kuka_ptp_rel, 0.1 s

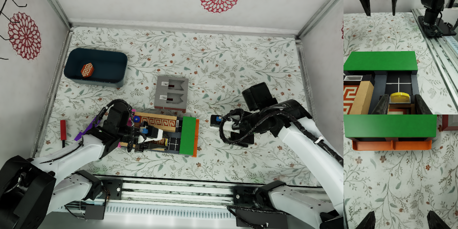R joints 22 78 59 -64 -18 -62, 210 -163 132, 3 33 -94, 100 -7 0, 67. L joints -25 77 22 6 59 44, 170 65 101, -6 -92 -39, -100 7 -1, 33. Camera 25 37 800, 34 0 -94, 5 -100 2

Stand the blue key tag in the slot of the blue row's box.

R: GRIP(66.0)
L: PTP_REL {A1 1.63, A2 -1.17, A3 1.26, A4 -4.74, A5 0.97, A6 2.44}
L: GRIP(33.1)
